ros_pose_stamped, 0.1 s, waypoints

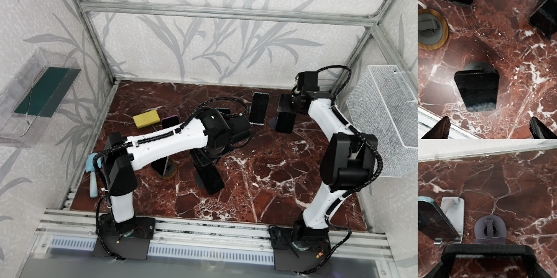R 483 -282 169, 61 0 -79, -7 -100 -6, 71. L 216 27 188, 27 10 -96, 57 -82 8, 81. Camera -179 12 898, 55 3 -84, 7 -100 1
right_pose: {position: {x: 0.4834, y: -0.2825, z: 0.1685}, orientation: {x: -0.946, y: 0.044, z: -0.321, w: 0.017}}
right_gripper: {position: 0.0715}
left_pose: {position: {x: 0.2163, y: 0.0269, z: 0.1881}, orientation: {x: -0.942, y: -0.303, z: -0.144, w: 0.005}}
left_gripper: {position: 0.0807}

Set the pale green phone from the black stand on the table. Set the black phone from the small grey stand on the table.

right_pose: {position: {x: 0.4143, y: -0.2974, z: 0.1285}, orientation: {x: -0.978, y: 0.112, z: -0.175, w: 0.018}}
right_gripper: {position: 0.0308}
left_pose: {position: {x: 0.1964, y: 0.0255, z: 0.1761}, orientation: {x: -0.937, y: -0.321, z: -0.135, w: 0.018}}
left_gripper: {position: 0.0914}
